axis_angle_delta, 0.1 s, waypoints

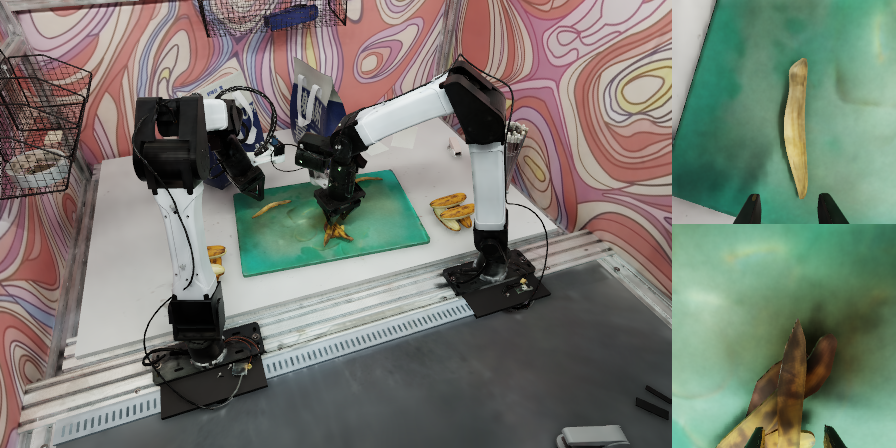R 233 -28 50, 16 5 -99, 26 -97 0, 33. L 361 137 75, 8 -30 -95, -96 -29 1, 33. Camera -475 210 709, 70 -23 -67, -32 -95 -1

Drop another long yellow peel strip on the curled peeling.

right position: 0.2 -0.1 3.3; rotation: 0.86 -0.48 0.17 0.3; gripper: 3.4
left position: 0.3 -2.6 -5.0; rotation: 0.23 -0.92 0.31 0.7; gripper: 3.4
